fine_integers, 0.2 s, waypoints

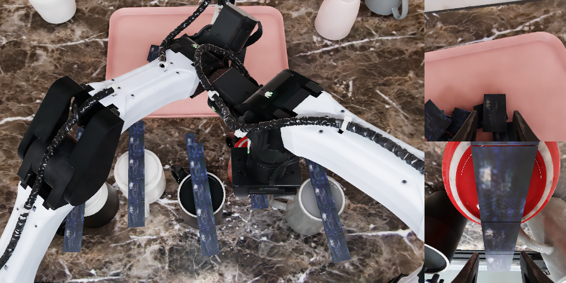R 195 -96 105, -17 0 -99, 3 -100 0, 47. L 518 -36 41, 70 -11 -71, -17 -99 -1, 39. Camera 5 -9 787, 38 -1 -93, 1 -100 2
19484,-9622,10504,31295,409,-2676,4725,51787,-3574,4090,28460,-2494,11744,3901

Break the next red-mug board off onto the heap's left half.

19494,-9630,10499,31293,398,-2679,4816,50396,-2352,8294,28600,-3219,10640,4002
